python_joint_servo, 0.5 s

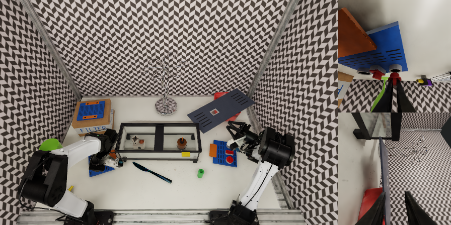R joints -30 126 47 85 -80 -85, 413 -350 123, 64 77 1, -2 1 100, 39. L joints -15 90 49 -55 -28 71, 228 326 52, 0 48 -88, -100 -4 -2, 5. Camera -119 -37 889, 63 0 -78, 0 -100 -1
right.servo_j([-0.516, 2.191, 0.812, 1.492, -1.397, -1.486])
right.gripper.move(0.039)
left.servo_j([-0.256, 1.571, 0.847, -0.968, -0.489, 1.243])
left.gripper.move(0.005)

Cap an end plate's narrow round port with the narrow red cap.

right.gripper.move(0.040)
left.servo_j([-0.269, 1.593, 0.849, -0.980, -0.519, 1.218])
left.gripper.move(0.000)
